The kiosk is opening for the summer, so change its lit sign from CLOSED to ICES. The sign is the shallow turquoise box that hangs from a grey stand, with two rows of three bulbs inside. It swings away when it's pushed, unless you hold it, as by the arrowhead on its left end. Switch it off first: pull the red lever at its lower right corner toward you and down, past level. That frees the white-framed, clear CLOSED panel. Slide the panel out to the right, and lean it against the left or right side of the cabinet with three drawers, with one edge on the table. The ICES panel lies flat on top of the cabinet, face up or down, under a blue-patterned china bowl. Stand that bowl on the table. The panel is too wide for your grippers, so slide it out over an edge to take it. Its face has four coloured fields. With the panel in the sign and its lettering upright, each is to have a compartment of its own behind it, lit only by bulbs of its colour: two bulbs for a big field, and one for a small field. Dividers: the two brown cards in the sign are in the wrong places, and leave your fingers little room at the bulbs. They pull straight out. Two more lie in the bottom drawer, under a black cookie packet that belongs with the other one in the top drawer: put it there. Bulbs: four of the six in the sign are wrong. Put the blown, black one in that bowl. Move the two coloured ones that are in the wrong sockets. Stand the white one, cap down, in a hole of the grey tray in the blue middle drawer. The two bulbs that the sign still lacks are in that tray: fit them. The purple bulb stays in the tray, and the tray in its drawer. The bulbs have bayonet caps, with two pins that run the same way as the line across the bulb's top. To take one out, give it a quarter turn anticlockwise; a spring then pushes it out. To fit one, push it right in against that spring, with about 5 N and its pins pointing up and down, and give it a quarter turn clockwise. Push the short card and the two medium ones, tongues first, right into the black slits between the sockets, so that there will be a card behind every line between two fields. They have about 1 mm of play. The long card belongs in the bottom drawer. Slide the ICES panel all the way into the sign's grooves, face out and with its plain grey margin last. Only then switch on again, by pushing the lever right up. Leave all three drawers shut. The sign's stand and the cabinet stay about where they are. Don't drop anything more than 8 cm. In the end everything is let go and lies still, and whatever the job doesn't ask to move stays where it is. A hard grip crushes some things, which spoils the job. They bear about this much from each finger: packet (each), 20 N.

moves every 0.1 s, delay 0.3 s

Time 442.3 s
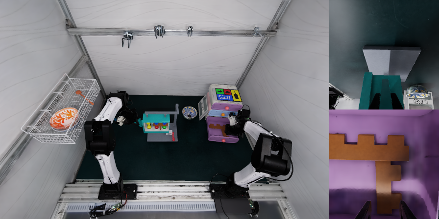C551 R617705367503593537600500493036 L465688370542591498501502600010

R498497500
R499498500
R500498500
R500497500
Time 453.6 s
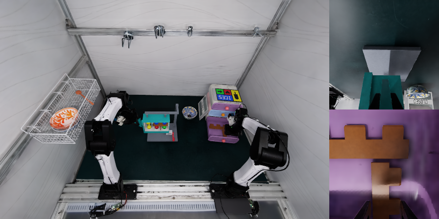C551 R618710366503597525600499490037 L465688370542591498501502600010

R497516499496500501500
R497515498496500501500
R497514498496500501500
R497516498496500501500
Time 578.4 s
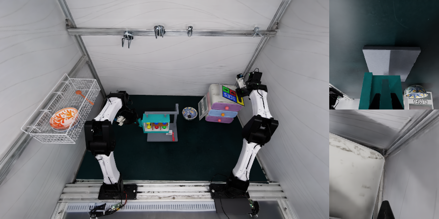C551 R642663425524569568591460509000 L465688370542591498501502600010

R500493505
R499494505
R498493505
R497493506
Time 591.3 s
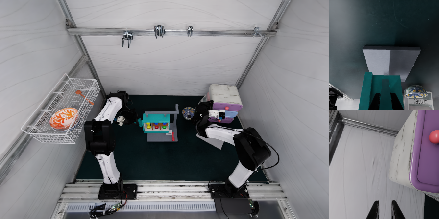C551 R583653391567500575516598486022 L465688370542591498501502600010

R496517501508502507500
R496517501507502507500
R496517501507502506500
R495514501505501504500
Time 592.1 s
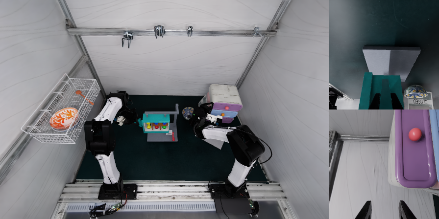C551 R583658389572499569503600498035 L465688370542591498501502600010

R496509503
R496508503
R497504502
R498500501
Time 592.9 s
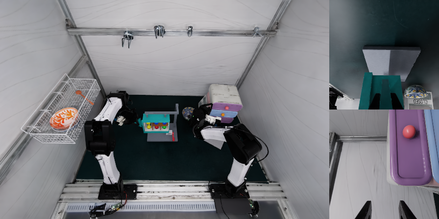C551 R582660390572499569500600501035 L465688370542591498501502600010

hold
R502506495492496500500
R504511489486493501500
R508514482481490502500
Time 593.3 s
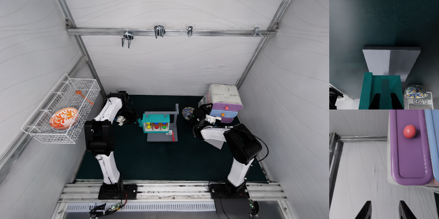C551 R582660390572498569500600502035 L465688370542591498501502600010

R510511478480489504500
R513517478477488505500
R515525479474489504500
R519531481473489505500
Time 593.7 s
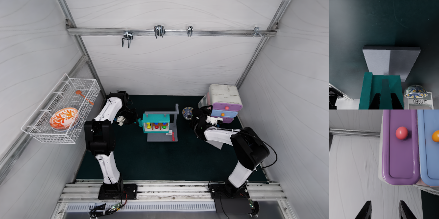C551 R583663387567507574501599489035 L465688370542591498501502600010

R522532482473490506500
R525533483474490507500
R525532485475490509500
R526532486475490510500
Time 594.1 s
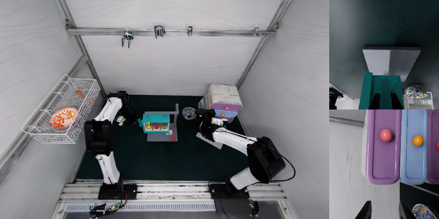C551 R586669382556528578500594466035 L465688370542591498501502600010

R525532488475489510500
R524531488475489510500
R522529489476488510500
R521527490477488510500
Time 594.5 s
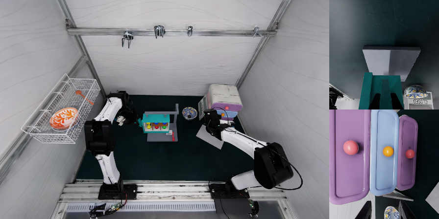C551 R596681379545555571496580440035 L465688370542591498501502600010

R519524493478488510500
R517523496479488510494
R517522496479489510494
R510513497486492508500
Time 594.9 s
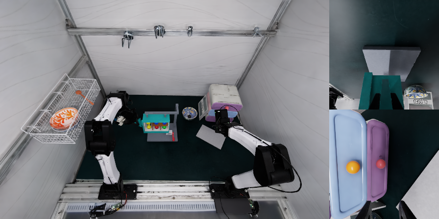C551 R604692376535573559495564424035 L465688370542591498501502600010

R509511497487493507486
R509509498488494507486
R511508500487496507492
R511505499490498505500
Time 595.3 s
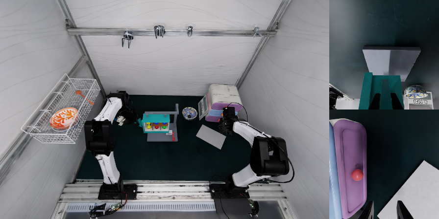C551 R609701374521587544497546411024 L465688370542591498501502600010

R508503497492498504483
R507501497493499504484
R510501499493500503500
R511501500494500503500
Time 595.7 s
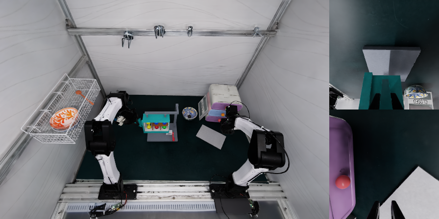C551 R611705374514593535498536407011 L465688370542591498501502600010

R510501499494500503500
R510501499494500503500
R509500500494501502500
R508497500496501501500
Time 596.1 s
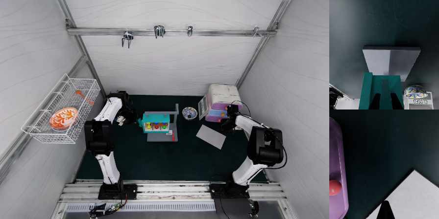C551 R613708373509596528499528404000 L465688370542591498501502600010

R506495499
R506494499
R506493500
R507493501
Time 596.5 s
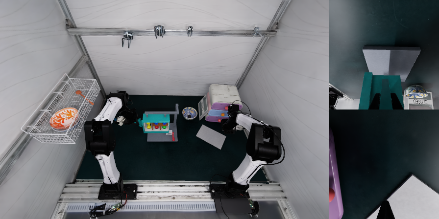C551 R614710373507597524499524403000 L465688370542591498501502600010

R506494501
R504496500
R502498499
hold
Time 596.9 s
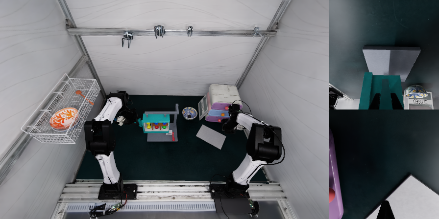C551 R615709373507597523499523403000 L465688370542591498501502600010

R501498501
R501498501
R501498501
hold
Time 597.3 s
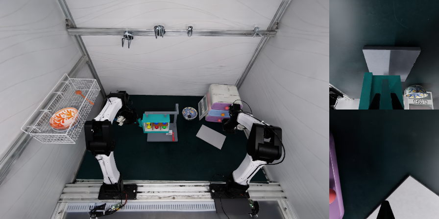C551 R615709373507597522498522403000 L465688370542591498501502600010

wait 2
R501505501
R500512502
R499518502
R499525501
R498531498
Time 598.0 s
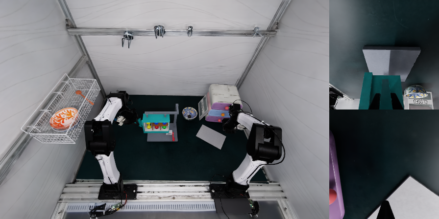C551 R615708373507597523498523403000 L465688370542591498501502600010

R497532498498499501500
R497526499
R498520499
R497517499
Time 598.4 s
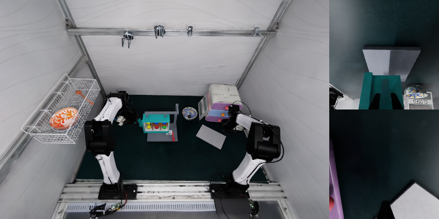C551 R616714374508597523498524403000 L465688370542591498501502600010

R497517497
R497516496
R497515494
R493513489498498501500
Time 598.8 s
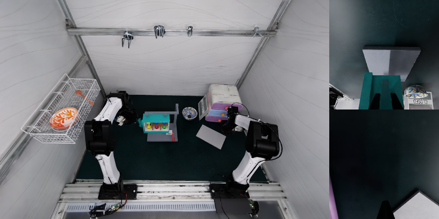C551 R616716375508597525498525403000 L465688370542591498501502600010

R489514484497497501500
R490512478496497501500
R493506479497497501500
R493503476496497501500
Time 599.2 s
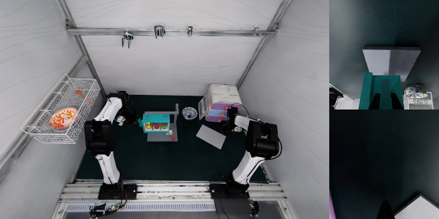C551 R616718374508597524498524403000 L465688370542591498501502600010

R494503474495496501500
R494503472494496501500
R495503471493496501500
R493503470493495501500
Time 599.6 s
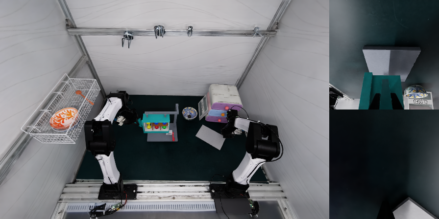C551 R615719370507597522498523403000 L465688370542591498501502600010

R493503470493495501500
R493503469493495502500
R493503470494495502500
R493503470494495502500
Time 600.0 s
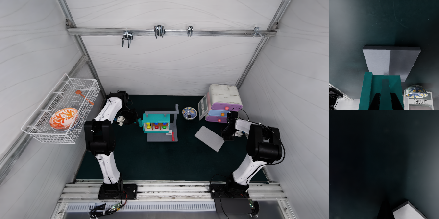C551 R614719364507598519500519402000 L465688370542591498501502600010

R491502471494495502500
R490502471493494502500
R490502471493494503500
R489503471493494503500
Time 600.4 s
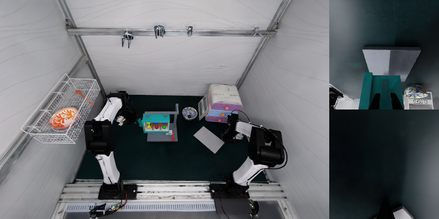C551 R613719358506599515503515401000 L465688370542591498501502600010

R488503471494493503500
R486502472494493503500
R485502472494493503500
R483502474494492503500
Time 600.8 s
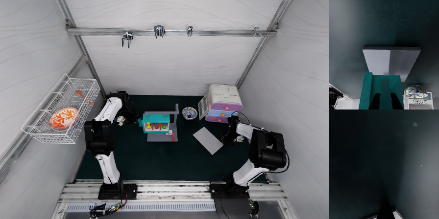C551 R611719352505599510506510401000 L465688370542591498501502600010

R482503473494491504500
R482503473494491504500
R482503473494491504500
R481502474493490504500
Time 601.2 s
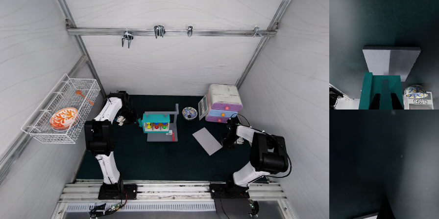C551 R609719347505600507511507401000 L465688370542591498501502600010

R480502474493490504500
R480503473494489503500
R479503472495489503500
R484503478496491503500
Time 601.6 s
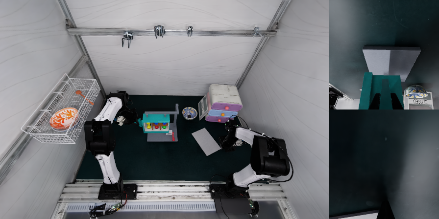C551 R605719342503600503518503402000 L465688370542591498501502600010

R486502481497491503500
R487503482497492503500
R485503481497491503500
R487503484497493503500
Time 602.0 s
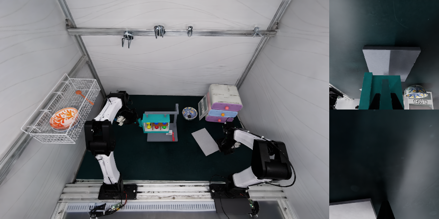C551 R602719337503600502525501403000 L465688370542591498501502600010

R488503484497493503500
R488503484497494503500
R487503482497493503500
R487503482497493502500
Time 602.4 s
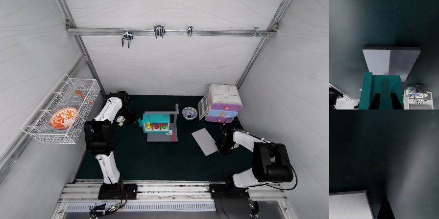C551 R600719335502600502530501405000 L465688370542591498501502600010

R489503484497494502500
R492503486497495502500
R494503488497497502500
R495503488497497502500
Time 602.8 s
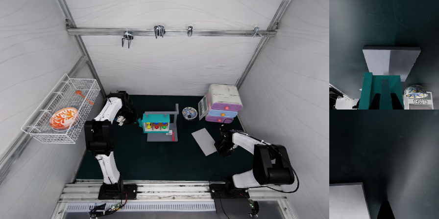C551 R597719334502600502535501406000 L465688370542591498501502600010

R495503488497497502500
R495504488497497502500
R495503490497498502500
R496502494498498502500
R498500498
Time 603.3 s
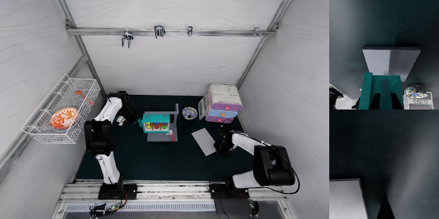C551 R597719332502600501536500407000 L465688370542591498501502600010

hold
hold
hold
hold
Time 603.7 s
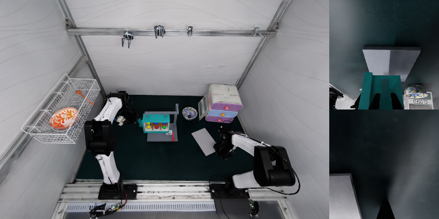C551 R596720330500600499538499408000 L465688370542591498501502600010

R507500504500503500500
R514499509500505500500
R521499514500507500500
R524498518500508500500
R524498521501507500500
R524498521501507499500
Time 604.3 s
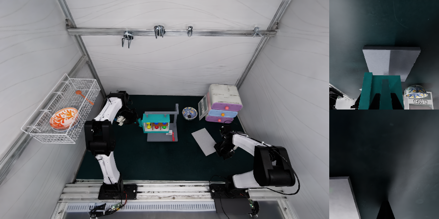C551 R598720331500600499535499406000 L465688370542591498501502600010

R522498521500506499500
R521498522500505500500
R515499522500501500500
R508500521500498500500
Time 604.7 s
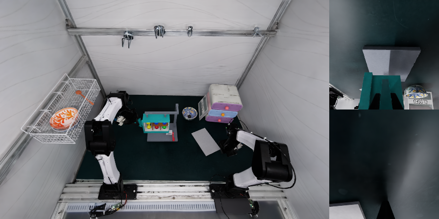C551 R605719335500600499528499404000 L465688370542591498501502600010

R500501522500495500500
R495502523500493500500
R492502524500491500500
R490502525500490500500
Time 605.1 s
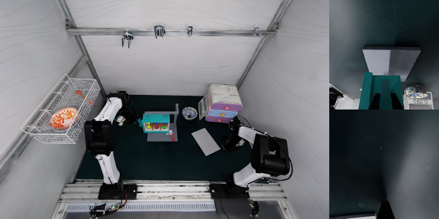C551 R609719341500600499526500403000 L465688370542591498501502600010

R491502525500490500500
R491502524500490500500
R494502517499493500500
R497502510499496500500
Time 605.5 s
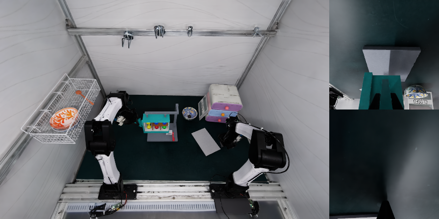C551 R606719347500600500535500406000 L465688370542591498501502600010

R495503503499496500500
R491504499499494499500
R487504497499491499500
R486505494499490499500
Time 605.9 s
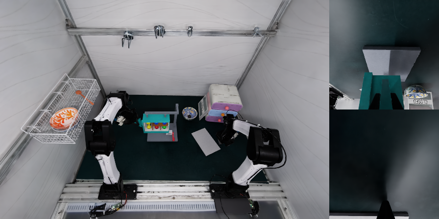C551 R604719351500600500541500409000 L465688370542591498501502600010

R488504492500489499500
R490501492501489499500
R489501491501488500500
R489501491501487500500
